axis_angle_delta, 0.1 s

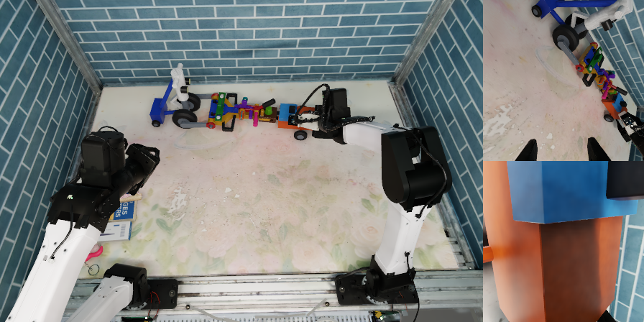R 520 -229 54, 71 1 -71, 71 -7 70, 55. L 273 248 230, 75 -17 -64, 44 -60 67, 42. Camera -100 31 833, 51 0 -86, -2 -100 -1

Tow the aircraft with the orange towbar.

right position: 0.1 -0.1 0.1; rotation: 0.04 -0.51 -0.86 0.6; gripper: 5.5
left position: 0.1 -0.1 0.3; rotation: 0.23 -0.92 -0.32 0.5; gripper: 4.3
